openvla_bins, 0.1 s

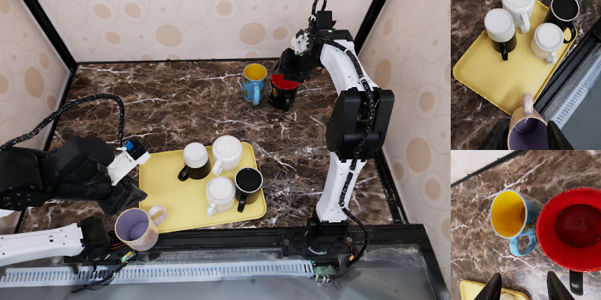R 176 -245 886, -45 5 89, 86 28 42, 45. L -203 89 628, 46 18 87, 67 58 -47, 43. Camera 821, -1 -51 -86

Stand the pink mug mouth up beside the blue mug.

128 128 128 128 128 128 125 124 140 129 129 134 152 121
